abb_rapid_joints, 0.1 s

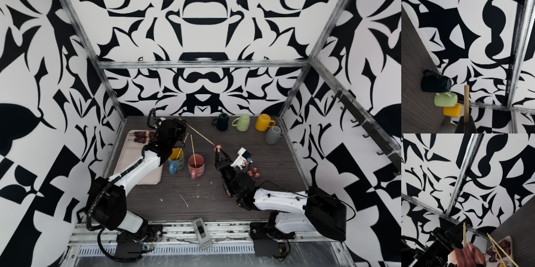R joints 59 74 28 59 40 56, 276 -53 282, 93 32 17, 28 -37 -89, 17. L joints -26 86 64 9 -8 -86, 445 105 281, 91 -33 -25, 20 -18 96, 3. Camera -128 41 909, 62 -2 -78, -2 -100 1
T_ROB_R: MoveAbsJ [59.2,74.4,27.9,58.9,39.9,55.8], vmax, fine, tool0;
T_ROB_R: g_MoveTo 16.6;
T_ROB_L: MoveAbsJ [-26.2,86.3,63.9,8.9,-7.5,-85.8], vmax, fine, tool0;
T_ROB_L: g_MoveTo 2.8;

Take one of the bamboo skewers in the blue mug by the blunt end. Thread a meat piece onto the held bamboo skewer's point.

T_ROB_R: MoveAbsJ [59.5,74.4,28.0,59.0,41.0,54.7], vmax, fine, tool0;
T_ROB_R: g_MoveTo 13.8;
T_ROB_L: g_MoveTo 0.0;
